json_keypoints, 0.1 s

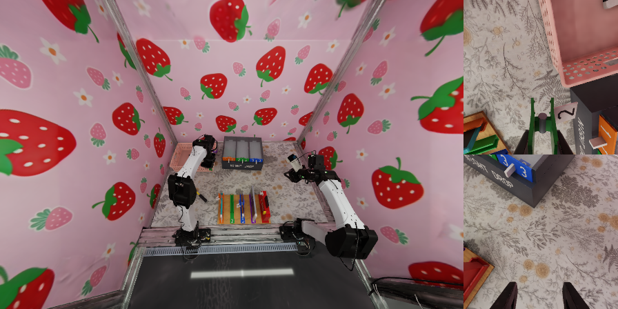R 290 -275 204, 56 32 -76, 50 -87 0, 45. L 379 216 171, 16 -1 -99, 95 -28 16, 23. Camera -119 87 893, 63 -2 -77, -3 -100 0
{"right": {"points": [223.0, -314.0, 295.9, 273.8, -246.9, 204.4, 306.3, -303.3, 204.2]}, "left": {"points": [359.3, 217.5, 289.3, 398.9, 209.9, 174.3, 358.7, 221.8, 167.5]}}

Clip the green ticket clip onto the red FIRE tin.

{"right": {"points": [223.0, -314.1, 295.8, 273.5, -246.4, 204.4, 306.4, -303.5, 204.1]}, "left": {"points": [329.6, 183.7, 295.2, 368.3, 173.1, 180.8, 337.1, 188.1, 174.2]}}
